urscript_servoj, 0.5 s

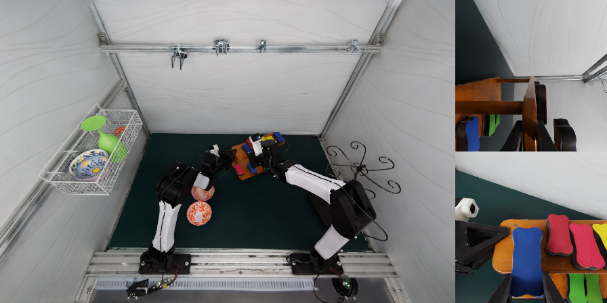R joints 31 95 66 0 4 2, 435 -63 194, 78 38 -50, 44 -90 0, 28. L joints -25 125 61 63 18 -87, 490 17 141, 73 -68 -1, -2 -4 100, 13. Camera -150 53 875, 66 0 -75, 0 -100 0
servoj([0.5378, 1.6648, 1.1476, -0.0078, 0.0617, 0.0296]) # right
rq_move(174) # right
servoj([-0.4381, 2.1803, 1.0605, 1.1013, 0.3060, -1.5241]) # left
rq_move(218) # left

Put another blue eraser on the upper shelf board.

servoj([0.5385, 1.7760, 1.2514, 0.0263, 0.0662, 0.0248]) # right
rq_move(187) # right
rq_move(241) # left
